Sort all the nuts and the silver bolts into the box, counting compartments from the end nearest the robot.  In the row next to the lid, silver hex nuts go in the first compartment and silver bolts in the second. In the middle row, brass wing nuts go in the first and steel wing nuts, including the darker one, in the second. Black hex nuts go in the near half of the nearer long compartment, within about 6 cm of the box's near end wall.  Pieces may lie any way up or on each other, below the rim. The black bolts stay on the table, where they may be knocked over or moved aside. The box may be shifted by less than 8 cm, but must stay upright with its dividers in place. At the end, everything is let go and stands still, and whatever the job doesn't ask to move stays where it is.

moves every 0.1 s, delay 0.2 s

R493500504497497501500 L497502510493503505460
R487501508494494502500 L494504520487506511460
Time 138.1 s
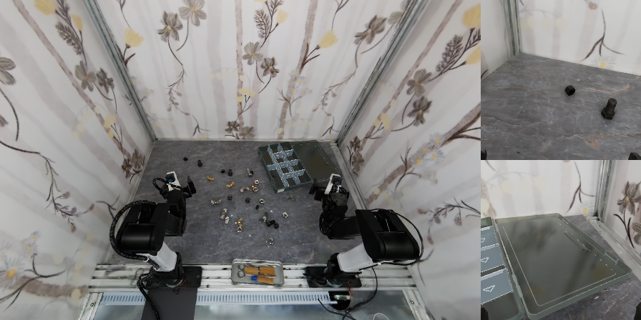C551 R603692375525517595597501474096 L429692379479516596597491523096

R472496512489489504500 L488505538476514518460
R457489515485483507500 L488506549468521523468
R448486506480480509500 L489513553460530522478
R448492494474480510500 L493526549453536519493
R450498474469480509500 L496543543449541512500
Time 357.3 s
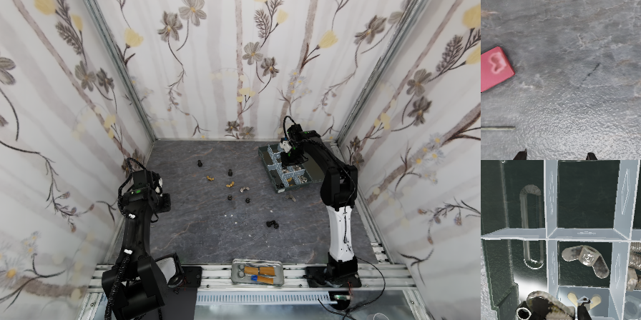C551 R563702405484597518597511523020 L420690345496592538599498515040

R497499501501497503490
R497499501501497503490
R497499501501498503490
R498499501501498503490
R498499501
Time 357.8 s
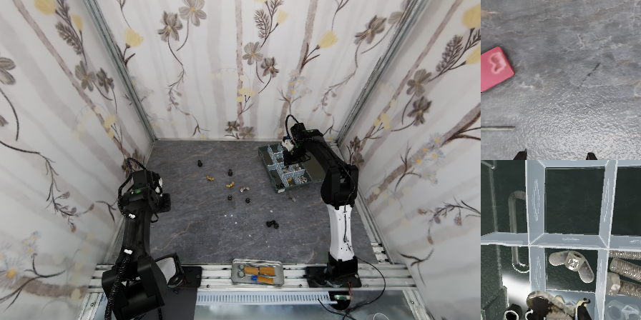C551 R564701406484597519596511525020 L420690345496592538599498515040

R498499501
hold
hold
hold
R501498500
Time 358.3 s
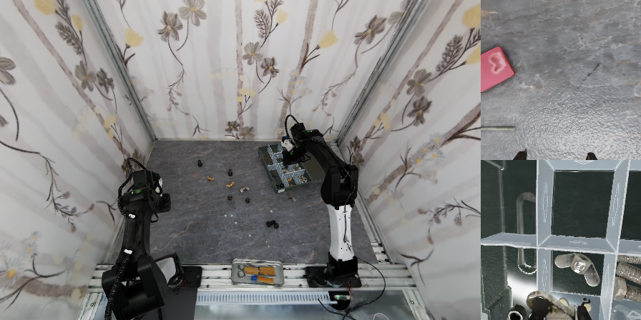C551 R562702406481596519595513527020 L420690345496592538599498515040

R501497500
R501497500
R501497500
R501497500
R501498501499504501490
R502499502499508501490
R502500503498512502490
R503502504497515503490
R503509504496514502490
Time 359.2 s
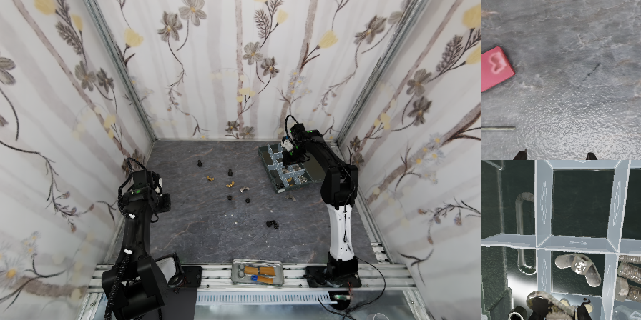C551 R562702406481596519596514525020 L420690345496592538599498515040

R503517504494512501490
R503526504493509500490
R503535504492506499490
R504537501491505499490
R503533501493504499490
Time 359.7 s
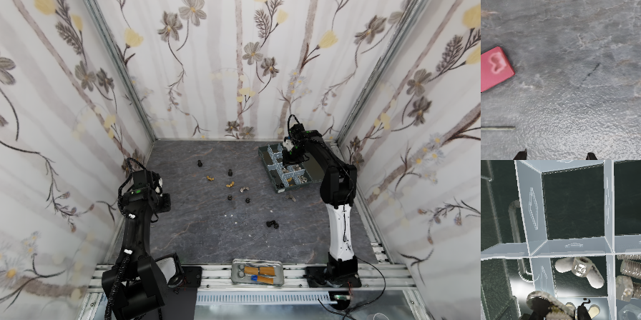C551 R562704407481597517598517513020 L420690345496592538599498515040

R503521502495503499490
R502512503497503500490
R502509503498502500514
R503509502498502500508
R502509501498502500506
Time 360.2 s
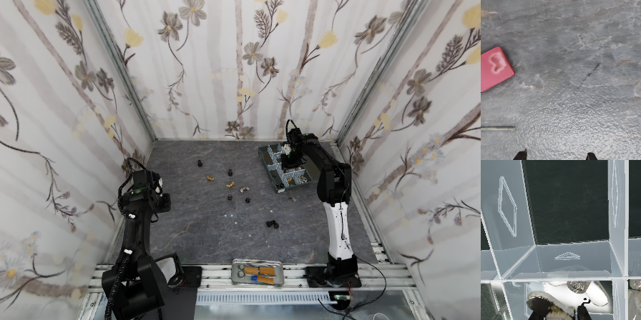C551 R563712407482598512598517510020 L420690345496592538599498515040

R502509501498502499500
R502509501498502499500
R502508500
R502505499
hold
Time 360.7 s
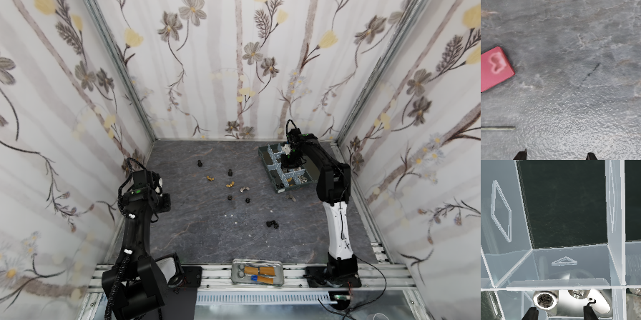C551 R563713407482598512598517509027 L420690345496592538599498515040

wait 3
R501484500503500500500
R501469500506500501500
R498454498509501502500
R494439497511503503500
R474443489508511505500
R453458482503518507500
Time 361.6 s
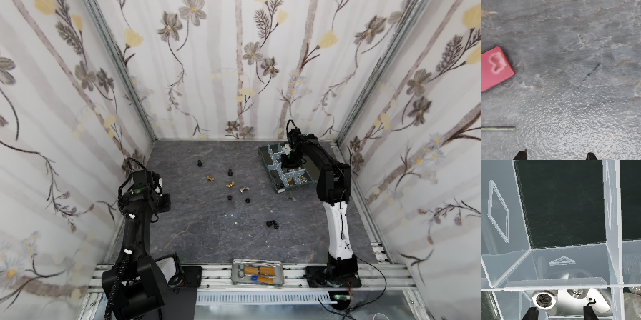C551 R563709407482597514598517507027 L420690345496592538599498515040

R431479472496525509500
R414494466492530511500
R412499466491536513500
R415499469491540513500
R419501473491543514500
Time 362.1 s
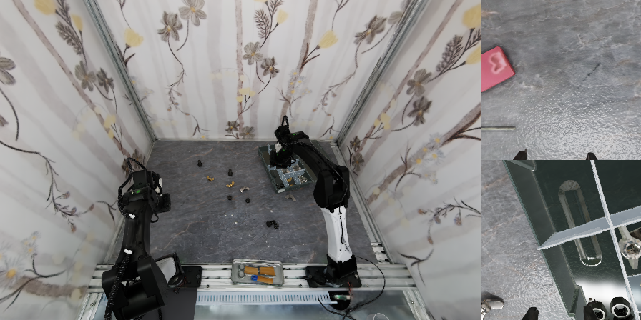C551 R541701399478596516596524484027 L420690345496592538599498515040

R419505475491544514500
R421510478490542514500
R423514480490540513500
R441512486492533511500
R457507491494527509500
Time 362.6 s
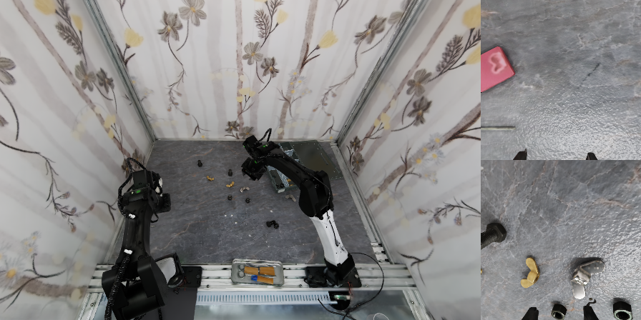C551 R507704387472595515574532441027 L420690345496592538599498515040

R477501499498519506500
R488497505501512504500
R495497506502507502500
R495498504502503501500
R496498503
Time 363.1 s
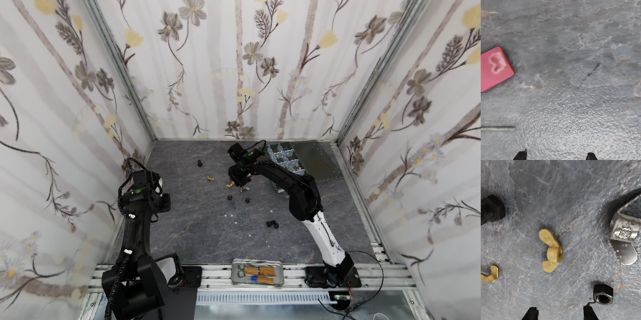C551 R494707382469594515553531421027 L420690345496592538599498515040

R496498503
R497500502
R498500502
R499500502
hold
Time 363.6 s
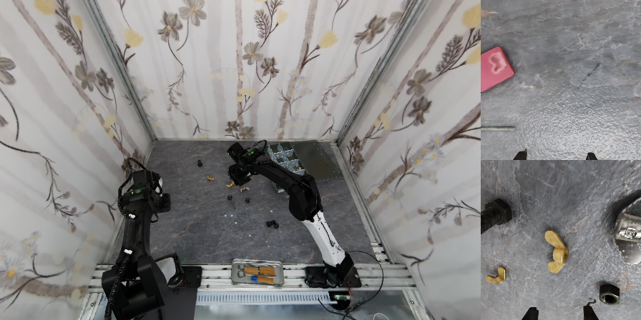C551 R494707383469593517552532421027 L420690345496592538599498515040

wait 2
R496512503498503500500
R494524506496506500500
R493534507496506499500
R494537506495505498500
R495528505497503499500
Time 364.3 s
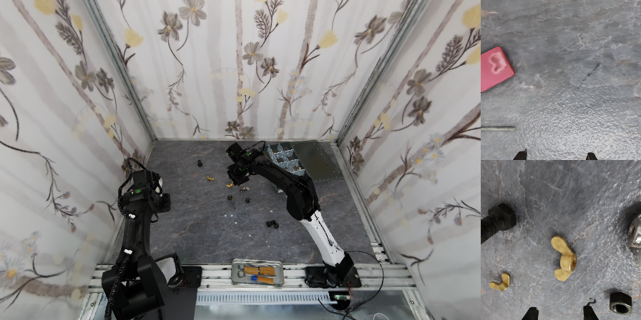C551 R492712386469594517549531418027 L420690345496592538599498515040

R495519505498502499500
R498508501
hold
R502500497
R502499497
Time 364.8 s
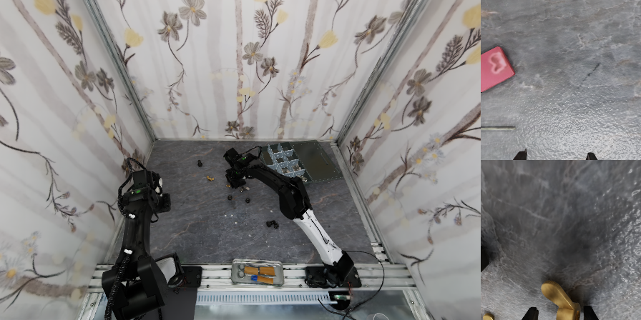C551 R490721388471594516547529417027 L420690345496592538599498515040

R502500496
R503501496
R503503496
R502502497
R501502497
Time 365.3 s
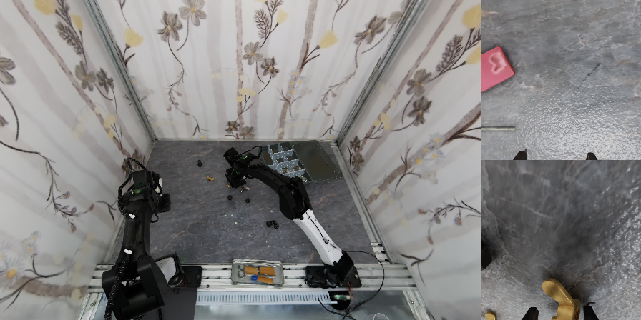C551 R490720388471594516547529416027 L420690345496592538599498515040

R501502498
R501502499
hold
hold
hold
hold
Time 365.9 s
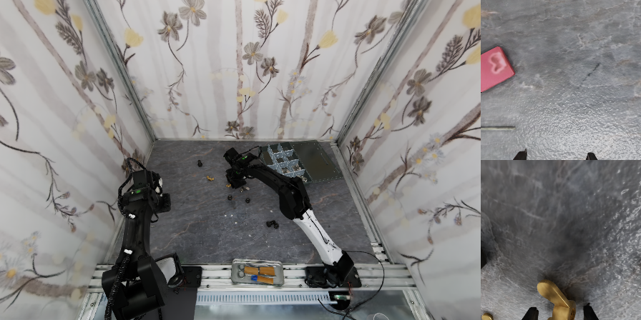C551 R490721387471595515547527416027 L420690345496592538599498515040

hold
hold
hold
R499499500501500501473
R499499500501500501473
R499498500501500501486
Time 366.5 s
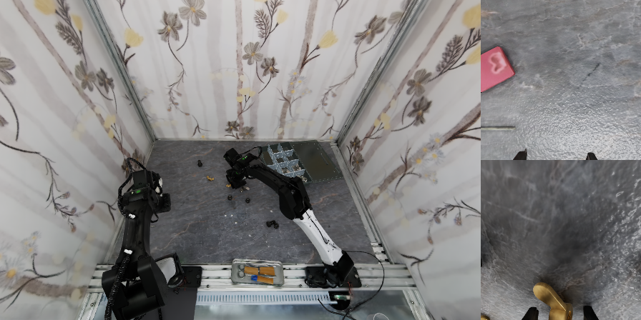C551 R491721387472595515547527416021 L420690345496592538599498515040

R499497500500500501486
R499498500500500500486
R499497500
R499497500
R499498500
R499498500
R499498500
R499498500
R499498501
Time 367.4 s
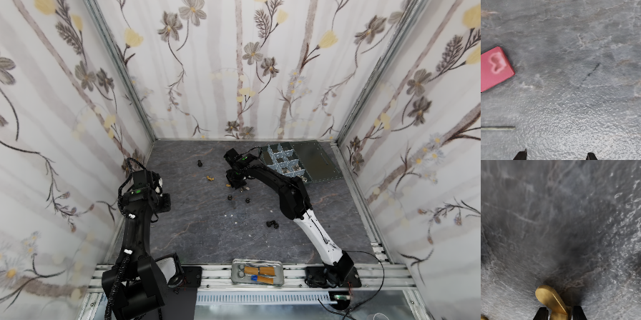C551 R491722387472595515547527416015 L420690345496592538599498515040

hold
hold
hold
hold
hold
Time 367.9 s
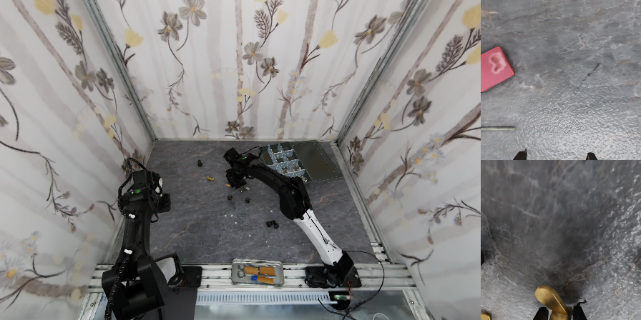C551 R491721387472595515547527416015 L420690345496592538599498515040

hold
R500488501502500502490
R500475500503500503490
R501455500506500505490
R502435500508500507490
R515428502509500506490
R528431504509499504490
R555449504506499497490
R576467507504499492490
R591478510502500489490
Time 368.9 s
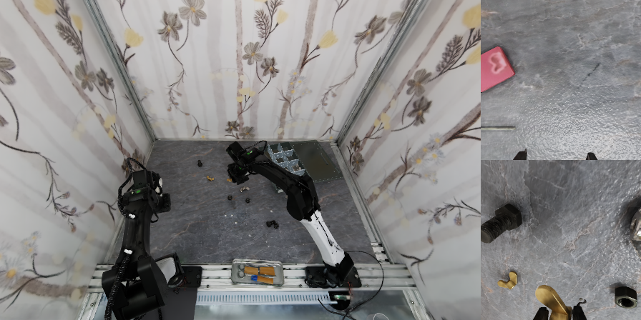C551 R493705386468593520546534418014 L420690345496592538599498515040

R594480509502500488490
R591480507502499489490
R588482503501498489490
R588487501500498489490
R589492500499499489490
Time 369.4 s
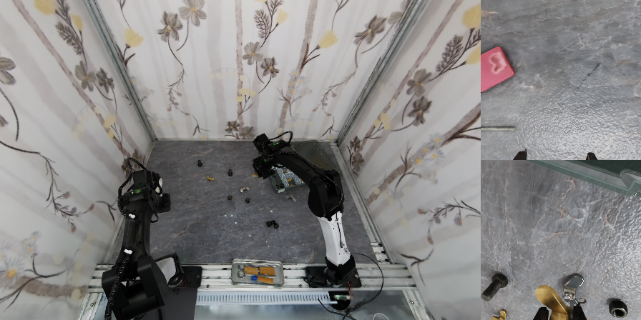C551 R527701389481596519547526416014 L420690345496592538599498515040

R584496499498499490490
R578497498497499491490
R559496497498498493490
R544494495498498495490
R524492493500497497490
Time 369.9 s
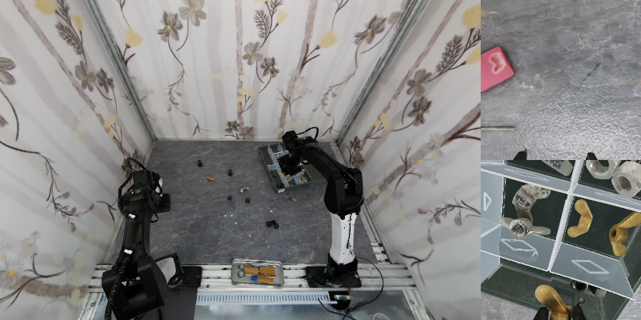C551 R560702391493599515546517413014 L420690345496592538599498515040

R512491492500497498490
R507490492501497499490
R506489493
R505489493
R505489493
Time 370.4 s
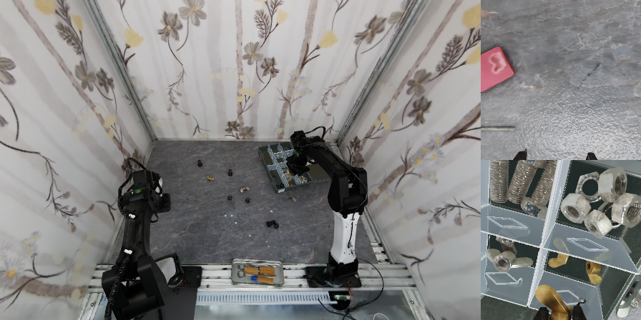C551 R568703391496599513547513413014 L420690345496592538599498515040

R504489496
R502493498
R502499498
R502503498
R501503499
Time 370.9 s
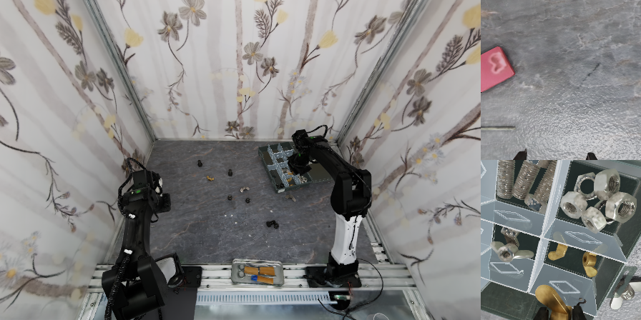C551 R568699390496599516549516414014 L420690345496592538599498515040

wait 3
R505503503
R509505504
R508508504499501499490
R504512503498501499490
R500524502495500499490
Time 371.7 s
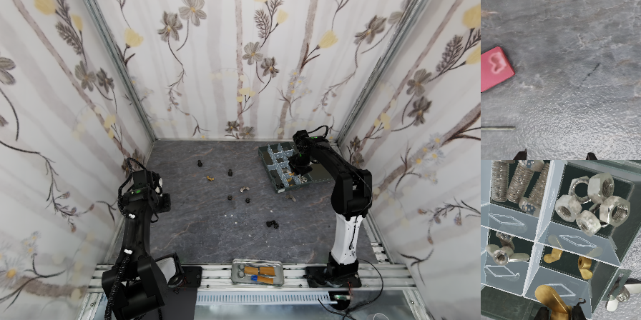C551 R570700389496599515548515414014 L420690345496592538599498515040

R498536502492500499490
R498545502490500498490
R498547502489500498490
R498538504492500499490
R499534504493500499490
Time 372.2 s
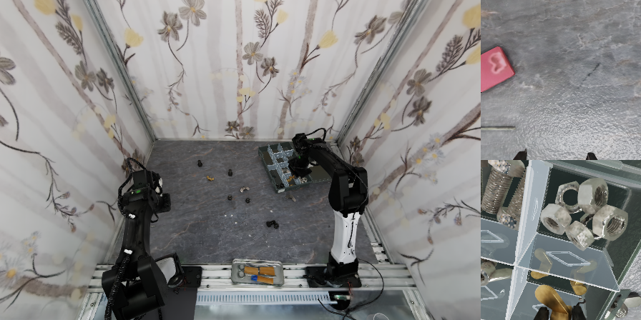C551 R571708389498600507548507413014 L420690345496592538599498515040

R500533500493500499490
R500527499494500499490
R499513501498500499514
R499508502499500500508
R499508502499500500506
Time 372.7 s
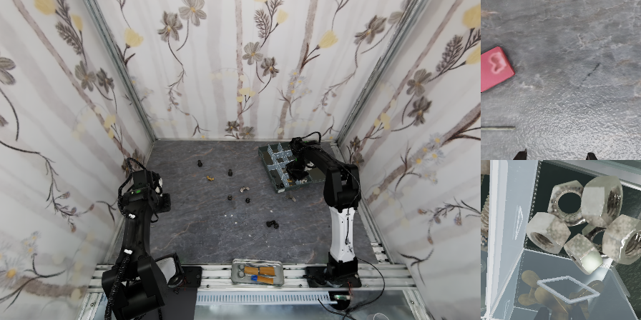C551 R571715389499600502548502412014 L420690345496592538599498515040

R499508501
R499508501
R499508501
R500506501
R500504501
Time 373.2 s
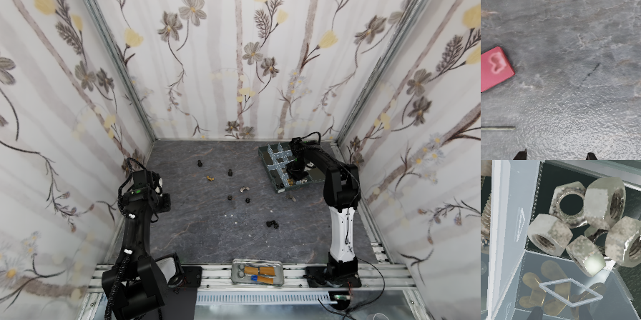C551 R571715389499600501548502412022 L420690345496592538599498515040

hold
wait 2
R501486501504500500500
R501473501507500501500
R499455501511500502512
R498439500515500502512
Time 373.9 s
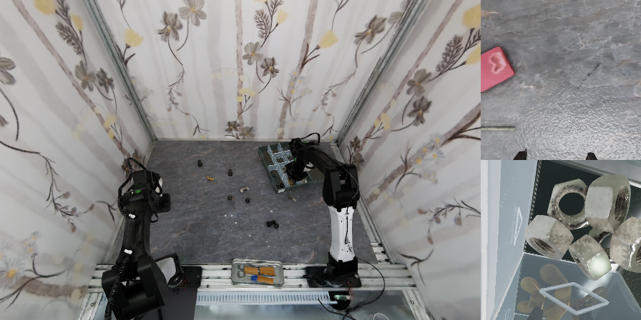C551 R570717389498600501548501412022 L420690345496592538599498515040

R484440496514500503507
R470452492510500504500
R446474485504501505500
R425489481499501506500
R415493480498503507500
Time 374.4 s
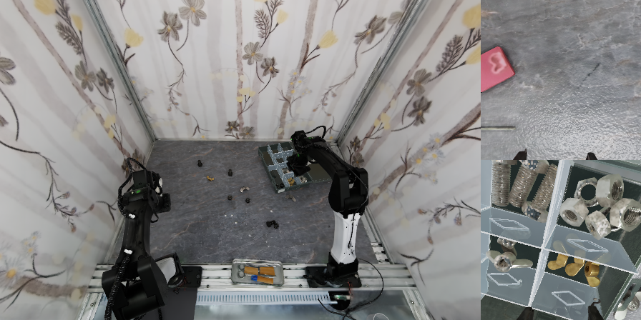C551 R567702391497599514548514414033 L420690345496592538599498515040

R414498481497505507500
R418508479495508507500
R420513479493509507500
R425514480494509507500
R430513481494509507500
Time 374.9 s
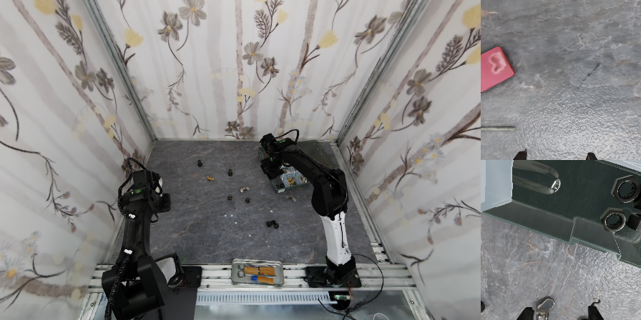C551 R533702386491599514549517414033 L420690345496592538599498515040

R448509482495508506500
R462505485495508505500
R481500489496506503500
R490496492497505503500
R497496493497503502500
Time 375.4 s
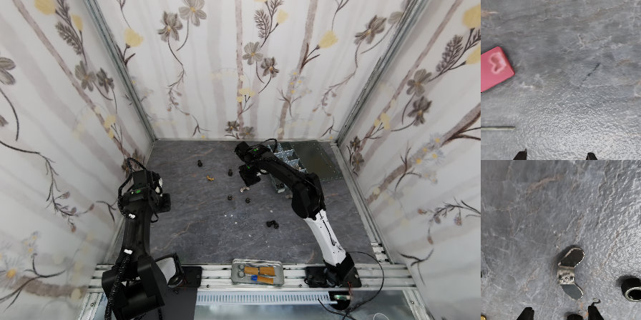C551 R509708382487598512543517411033 L420690345496592538599498515040

R498496492497502502500
R498496493497501502500
R498496492497501502500
R498496494
R499496495
